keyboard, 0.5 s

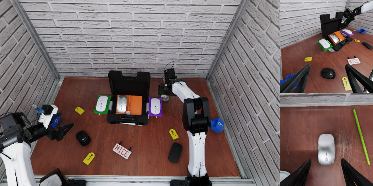R 189 810 674, 0 87 50, 100 1 -2, 73. L -335 636 358, 57 40 72, 78 1 -62, 91. Camera 881, 1 77 63, 100 -2 0

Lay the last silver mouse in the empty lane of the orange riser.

R> f20 w9 x1
